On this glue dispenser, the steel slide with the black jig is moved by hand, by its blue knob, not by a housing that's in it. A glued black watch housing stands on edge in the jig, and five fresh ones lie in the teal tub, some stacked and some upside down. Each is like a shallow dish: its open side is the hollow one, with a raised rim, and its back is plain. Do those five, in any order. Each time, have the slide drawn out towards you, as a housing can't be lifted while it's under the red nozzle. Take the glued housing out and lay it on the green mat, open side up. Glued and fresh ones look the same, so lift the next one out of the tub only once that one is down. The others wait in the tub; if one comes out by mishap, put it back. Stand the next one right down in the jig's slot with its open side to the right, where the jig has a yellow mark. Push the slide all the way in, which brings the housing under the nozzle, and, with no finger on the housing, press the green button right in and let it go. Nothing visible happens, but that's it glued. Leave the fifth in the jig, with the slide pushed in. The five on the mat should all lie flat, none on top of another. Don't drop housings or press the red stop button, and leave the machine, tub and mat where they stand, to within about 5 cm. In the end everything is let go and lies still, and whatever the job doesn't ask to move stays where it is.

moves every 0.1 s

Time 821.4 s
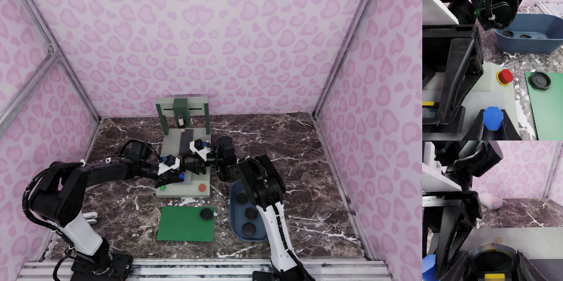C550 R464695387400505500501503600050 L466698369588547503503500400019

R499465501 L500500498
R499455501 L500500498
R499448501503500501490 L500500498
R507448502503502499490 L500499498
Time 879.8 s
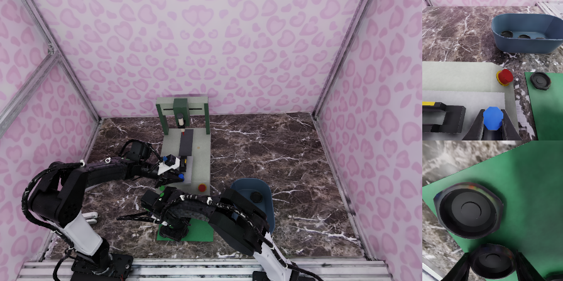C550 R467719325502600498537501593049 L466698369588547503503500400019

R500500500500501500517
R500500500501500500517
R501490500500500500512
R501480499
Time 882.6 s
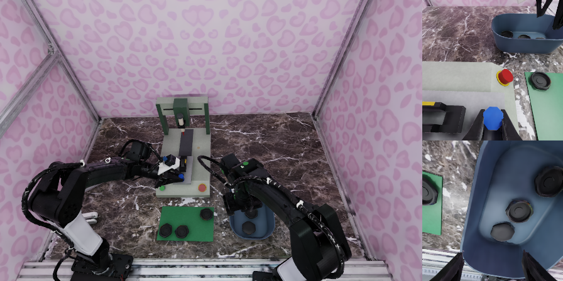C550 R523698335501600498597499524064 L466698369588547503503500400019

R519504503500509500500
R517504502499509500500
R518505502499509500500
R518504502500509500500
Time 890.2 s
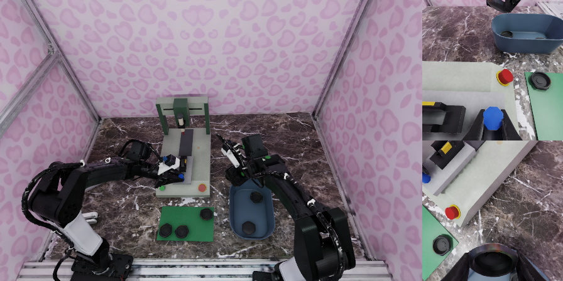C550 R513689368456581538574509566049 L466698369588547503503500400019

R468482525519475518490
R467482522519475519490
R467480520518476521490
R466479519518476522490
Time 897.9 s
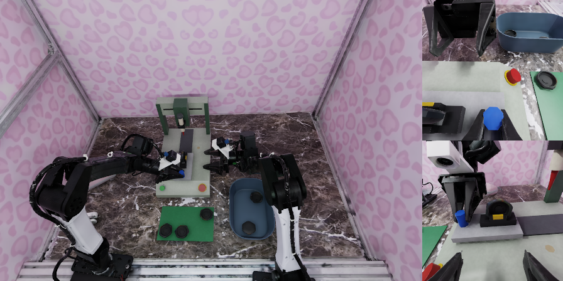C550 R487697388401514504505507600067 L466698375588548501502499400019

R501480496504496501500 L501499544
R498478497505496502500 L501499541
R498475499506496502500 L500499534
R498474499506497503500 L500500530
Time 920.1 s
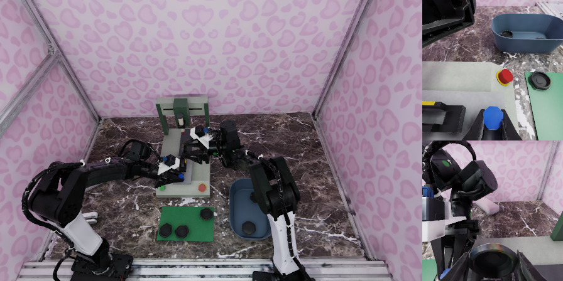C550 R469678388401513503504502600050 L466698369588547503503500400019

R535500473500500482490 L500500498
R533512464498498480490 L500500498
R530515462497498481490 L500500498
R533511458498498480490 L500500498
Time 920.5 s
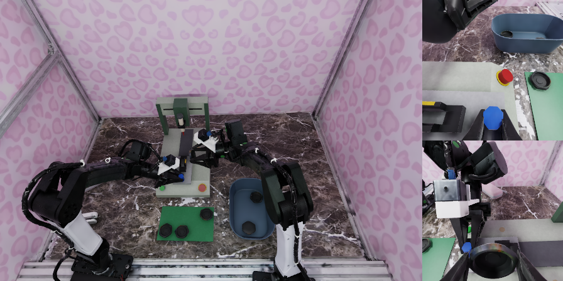C550 R477680381405530503504502600050 L466698369588547503503500400019

R536508456499497479490 L500499498
R534505459499497481490 L500500498
R535506457499497481490 L500500498
R536508455499497480490 L500499498
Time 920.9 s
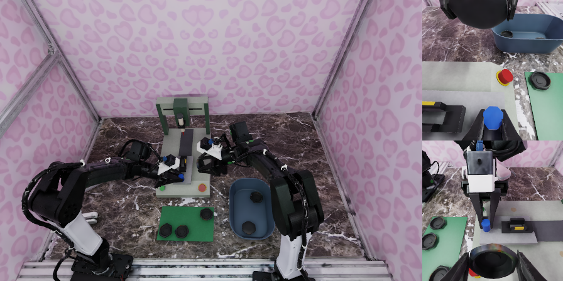C550 R485682372412548501502500600050 L466698369588547503503500400019

R533507457498497481490 L500499498
R531508456498497479490 L500499498
R529510453498497477490 L500500498
R524509460497498482490 L500500498
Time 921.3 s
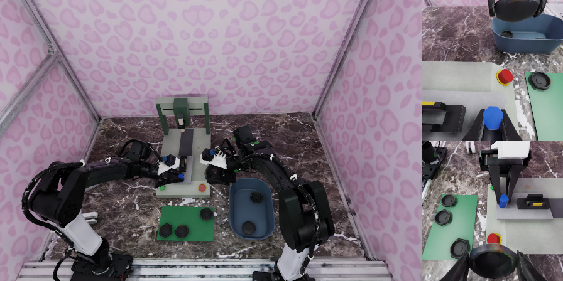C550 R493684362424565501501500600050 L466698369588547503503500400019

R518511459497498480490 L500499498
R513514458498499478490 L500500498
R508519454497499475490 L500500498
R506520454497501473490 L500499498
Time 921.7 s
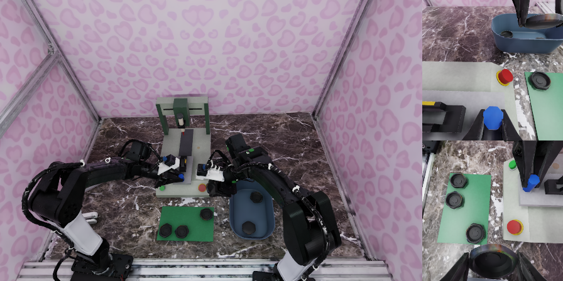C550 R494689351439580498497500600050 L466698369588547503503500400019

R502522460497504472490 L500500498
R500525462497506471490 L500500498
R497527465498507471490 L500500498
R496528468498508471490 L500500498
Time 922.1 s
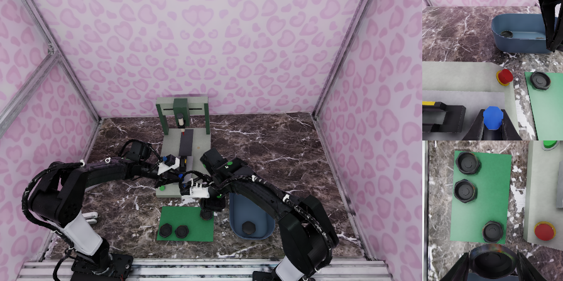C550 R489695340462593499496500600050 L466698369588547503503500400019

R496531470497509470490 L500499498
R497532472497510469490 L500500498
R492529482499510473490
R490524490501509478490 L500499498
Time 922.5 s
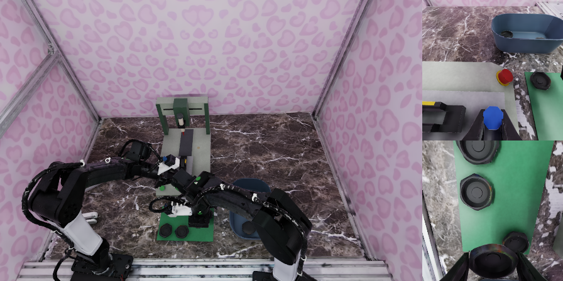C550 R482707331489599499500501600050 L466698369588547503503500400019

R495517497501508484490 L500499498
R498512503500506490490 L500499498
R500508506499505494490
R499507507499503496490 L500500498
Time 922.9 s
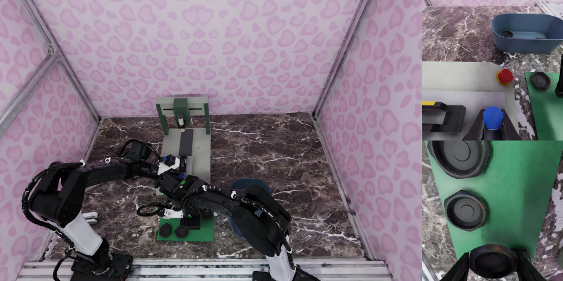C550 R478712332497600501505499600050 L466698369588547503503500400019

R500506504498502497490 L500499498
R502507502498501497490
R503506501
R503506501 L500499498
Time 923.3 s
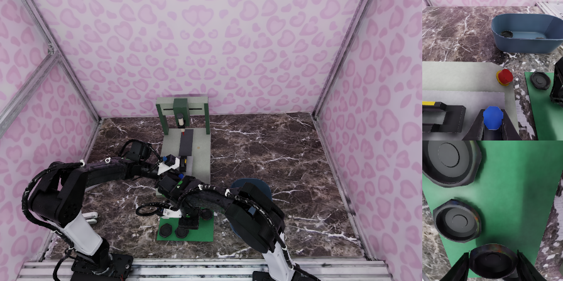C550 R477716333499600500505500600050 L466698369588547503503500400019

R504504501 L500500498
R505504500 L500500498
R506505499 L500499498
R507507498 L500499498
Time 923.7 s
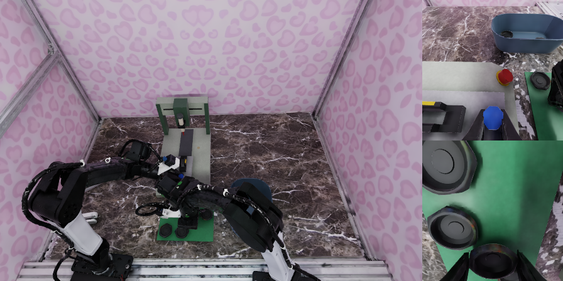C550 R476717334498600501505499600050 L466698369588547503503500400019

R508507497498501497490
R510506496498501497490 L500500498
R512505495497501496490 L500499498
R512504494497500496490
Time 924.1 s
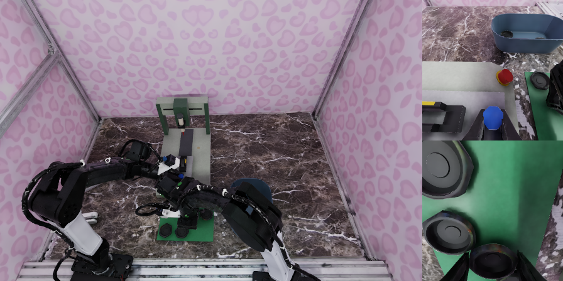C550 R475718335497600502506498600050 L466698369588547503503500400019

R512503494497500496490 L500500498
R512503494497500496490 L500499498
R511502495497500497490 L500499498
R509501496498500497490
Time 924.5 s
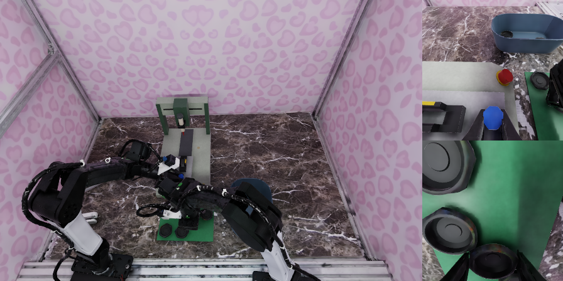C550 R477719334499600501506499600050 L466698369588547503503500400019

R506500497 L500500498
R503499498 L500500498
R501499499 L500499498
R501499500 L500499498
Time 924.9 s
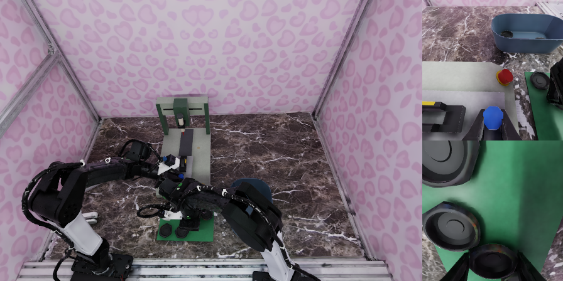C550 R478719333500600500506500600050 L466698369588547503503500400019

L500500498
L500499498
hold
R499498501500500501514 L500500498
R499498501500500501512 L500500498
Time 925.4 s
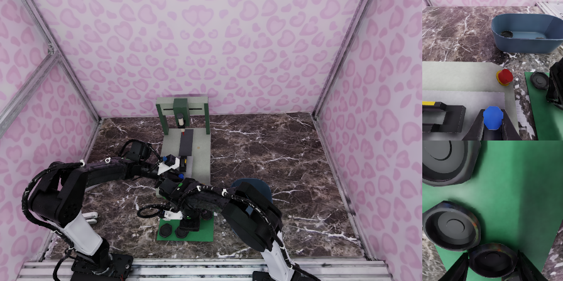C550 R478719333501600499506500600057 L466698369588547503503500400019

R499498501500500501509 L500500498
L500500498
L500500498
L500499498
R500489499 L500499498
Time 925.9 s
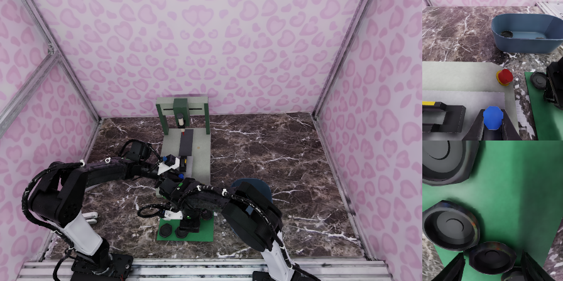C550 R478719333501600499506501600062 L466698369588547503503500400019

R500479498 L500499498
R503467497500502501500 L500500498
R503458498501505502500 L500500498
R509459499502513503500 L500500498
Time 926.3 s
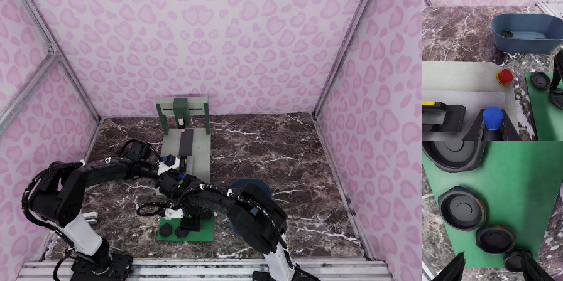C550 R480712332501600499507501600062 L466698369588547503503500400019

R517465498501520502500 L500500498
R525474497500526501500 L500500498
R529481494499529500500
R530486492499530499500 L500499498
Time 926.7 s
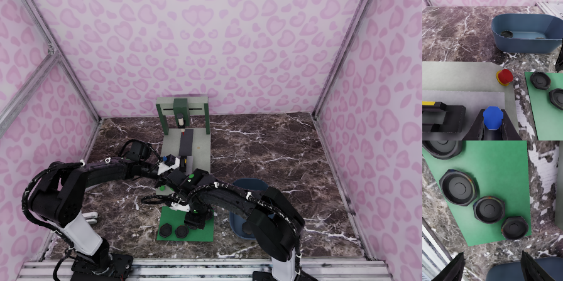C550 R487703331499600500529500596062 L466698369588547503503500400019

R528486493499530500500 L500499498
R527487494500531500500 L500499498
R527489495501531500500 L500499498
R527491494501531500500
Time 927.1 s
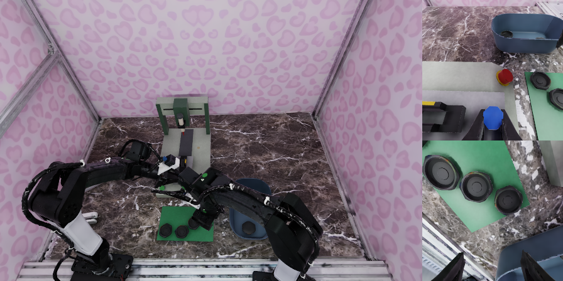C550 R496700329499600501555500583062 L466698369588547503503500400019

R527493495501531500500
R528495496501531500500 L500500498
R528497496501531500500 L500499498
R528499496501531500500 L500499498
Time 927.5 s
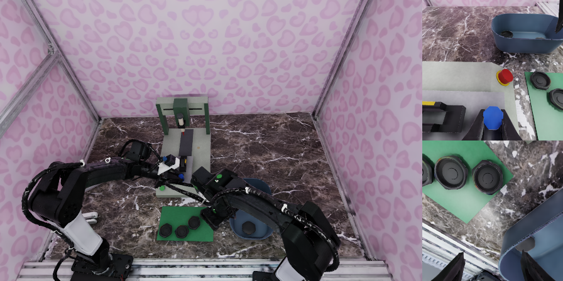C550 R505698327500600501577500564062 L466698369588547503503500400019

R527500496501531500500 L500499498
R527501496501530500500 L500500498
R526501496501530500500 L500500498
R527501496501530500500 L500500498
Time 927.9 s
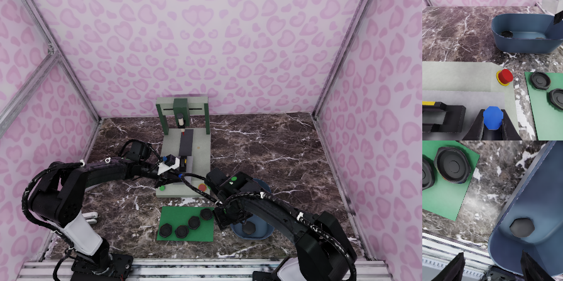C550 R514699325500600501592500540062 L466698369588547503503500400019

R527501496502530500500 L500499498
R525502497502529500500 L500500498
R522502497502525500500
R518501499501522500500 L500500498
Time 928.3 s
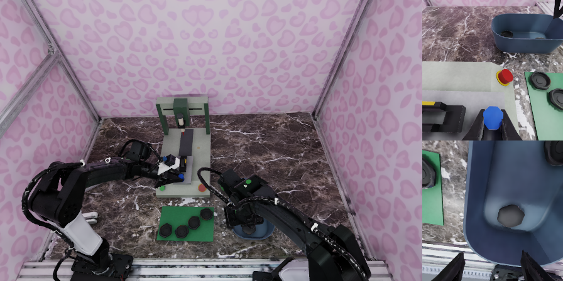C550 R522699323499600502599500514062 L466698369588547503503500400019

R512501500501515500500 L500499498
R510501500501513499500
R508501499501511499500 L500500498
R510501499501511499500 L500499498
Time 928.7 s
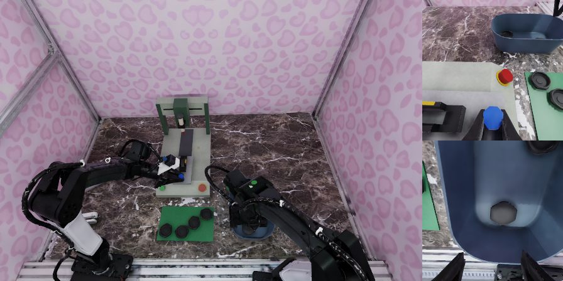C550 R525700323500600502600500502062 L466698369588547503503500400019

R510500500501511499500 L500499498
R511501500501511499500 L500499498
R511501499501511499500 L500499498
R508501499501508499500 L500499498
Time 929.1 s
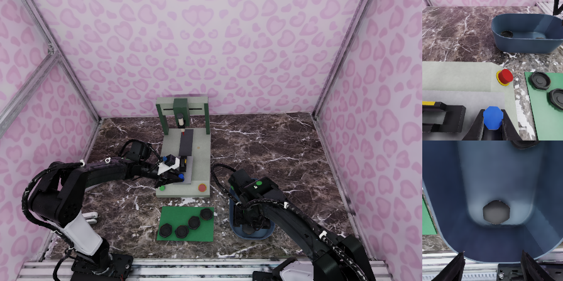C550 R528700322500600502600500493062 L466698369588547503503500400019

R505500500501505499500 L500500498
R502500501501503499500
R502500501501503499500 L500499498
R502500501501503499500
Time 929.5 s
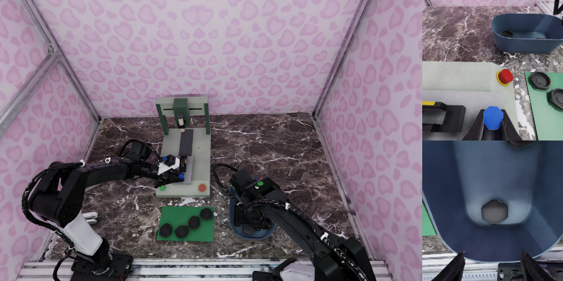C550 R528700322500600502600501491062 L466698369588547503503500400019

R502500501
R502500501
R502500501 L500500498
hold
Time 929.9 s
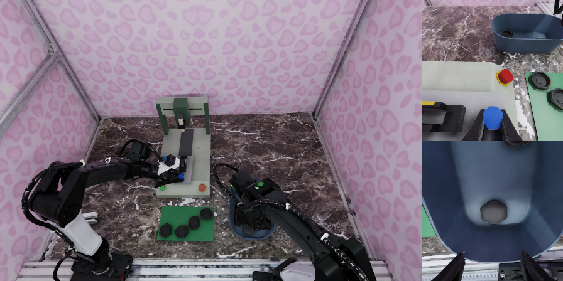C550 R528700322500600502599500489062 L466698369588547503503500400019

L500500498
L500499498
L500499498
L500499498
R501514506500500500505 L500500498
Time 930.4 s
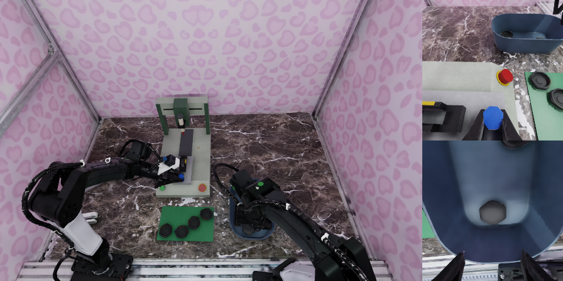C550 R529700322501600503599500488063 L466698369588547503503500400019

R502527512500500500505 L500499498
R502525512 L500500498
R499526513 L500500498
R496524514503497502500 L500499498
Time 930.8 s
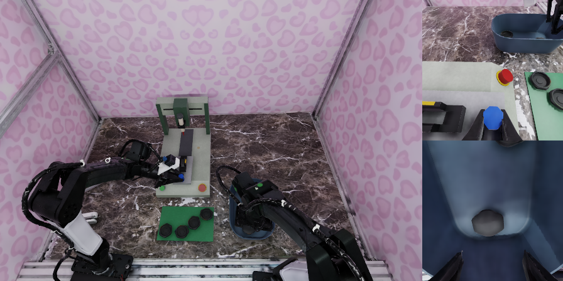C550 R530708324502600501599499486066 L466698369588547503503500400019

R497521512502497501500 L500500498
R497520509501497501500 L500500498
R496517508502497501500 L500500498
R496516506502497501500 L500499498
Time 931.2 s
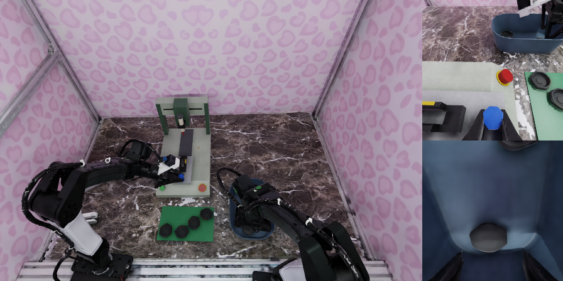C550 R531713325501600502599499486066 L466698369588547503503500400019

R497514505501497501500 L500499498
R497513505501497501500 L500500498
R497512505500497501500 L500500498
R497512504 L500500498
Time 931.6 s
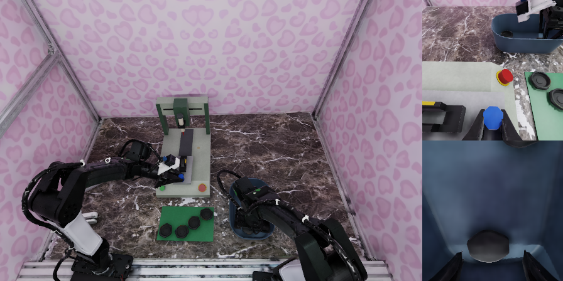C550 R531717326501600503599499487066 L466698369588547503503500400019

R497511503 L500500498
R497512502 L500499498
R497509502 L500500498
R497506502 L500500498
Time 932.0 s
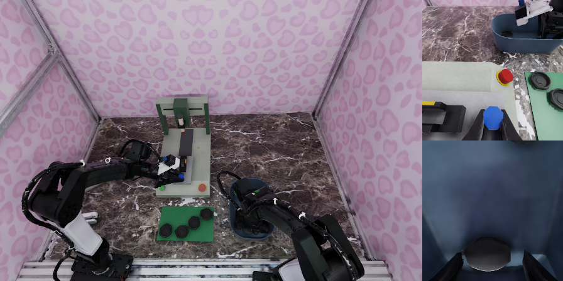C550 R531719326501600503599499487066 L466698369588547503503500400019

R497504502 L500499498
R498503501 L500500498
R498503501 L500499498
R498503500
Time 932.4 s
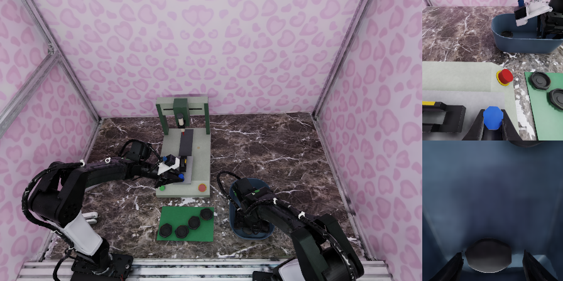C550 R530719326501600503599500487066 L466698369588547503503500400019

R498503500 L500500498
R498502500
R498501500
L500500498
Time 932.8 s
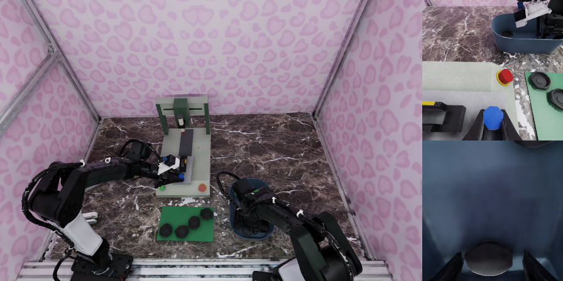C550 R530720326501600502599499489066 L466698369588547503503500400019

L500500498
L500499498
R500500500500500500472 L500500499500501499527
R500500500500500500472 L500500500499501499527
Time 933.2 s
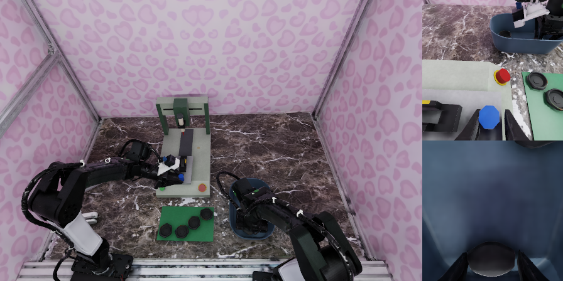C550 R530720326501600502599499489051 L466699367588547500503495400037

R500491500500500500485 L496490502502501499517
R500482500500500500490 L493477510506500499500
R499465501501500500490 L492468506510499500500
R498449503502500500490 L493460500514499501500
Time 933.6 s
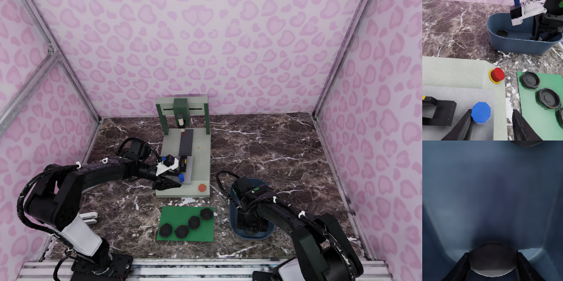C550 R530716326501600502599499489049 L464696366587549501504494400046

R496442505502501501490 L499466495519499502500
R496444502499503500490 L504477491521499504500
R497451497496503499490 L506490494522497506500
R489462501493507500490 L505495504524494508500
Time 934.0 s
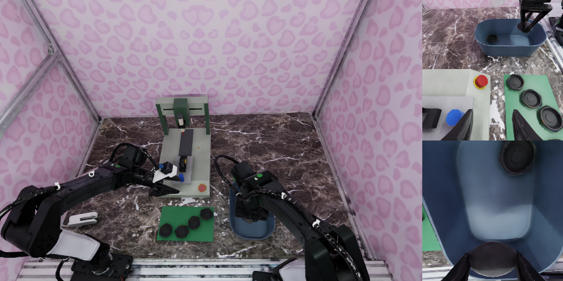C550 R528699331499600505599501488049 L465690355586552502501503400046

R479471506491510500490 L505491512527492507500
R472479511490513501490 L507487516530491506500
R468482514490515501490 L507484518531490506500
R467482516491517502490 L508483518531489506500
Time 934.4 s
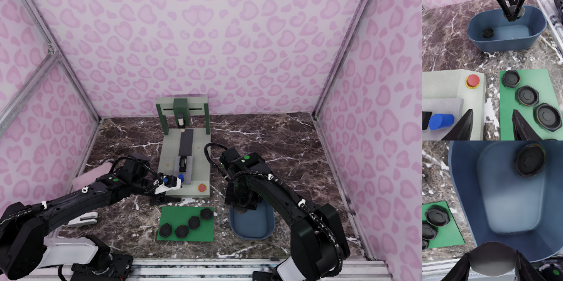C550 R519693337498600496598501478049 L467690348581558511501518402046

R466483517491517502490 L508482519531489505500
R465484517490517502490 L508480519531488504500
R465484516490517502490 L507479520531488504500
R466483515490517502490 L508477520530488503500
